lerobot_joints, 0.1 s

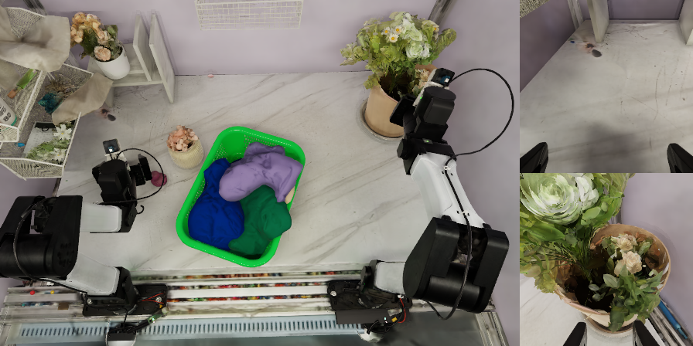R joints -16 78 54 2 4 9, 421 -426 244, 87 -32 -39, -39 -91 -11, 37. L joints -1 90 18 49 -20 0, 365 354 78, 86 32 -39, 30 -95 -12, 91. Camera -99 -29 859, 47 -1 -88, -2 -100 0
{"right_j1.pos": -15.9, "right_j2.pos": 78.0, "right_j3.pos": 53.8, "right_j4.pos": 2.2, "right_j5.pos": 4.2, "right_j6.pos": 9.0, "right_grip.pos": 41, "left_j1.pos": -1.2, "left_j2.pos": 90.1, "left_j3.pos": 17.9, "left_j4.pos": 49.1, "left_j5.pos": -19.5, "left_j6.pos": 0.1, "left_grip.pos": 100}

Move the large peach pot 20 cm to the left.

{"right_j1.pos": -19.7, "right_j2.pos": 84.9, "right_j3.pos": 68.5, "right_j4.pos": -17.3, "right_j5.pos": 4.6, "right_j6.pos": 13.3, "right_grip.pos": 39, "left_j1.pos": -1.2, "left_j2.pos": 90.1, "left_j3.pos": 17.9, "left_j4.pos": 49.1, "left_j5.pos": -19.5, "left_j6.pos": 0.1, "left_grip.pos": 100}
